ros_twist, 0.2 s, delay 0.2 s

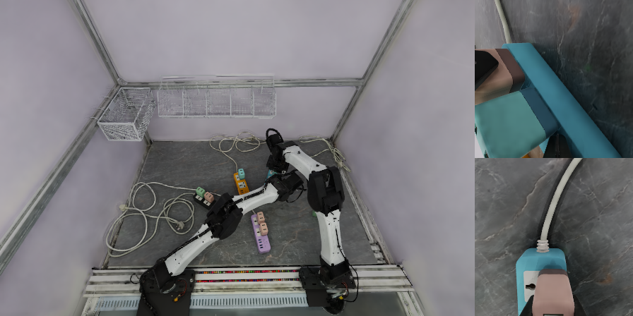R 481 -172 66, 29 -10 -95, -39 -92 -2, 26. L 404 -141 43, 70 3 -72, -70 -18 -69, 0. Camera -109 41 884, 63 -1 -77, -2 -100 0

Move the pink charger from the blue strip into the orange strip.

right_twist: {linear: {x: 0.000, y: 0.001, z: 0.005}, angular: {x: 0.00, y: 0.00, z: 0.00}}
right_gripper: {position: 0.000}
left_twist: {linear: {x: 0.000, y: -0.001, z: 0.002}, angular: {x: 0.00, y: 0.00, z: 0.00}}
left_gripper: {position: 0.000}
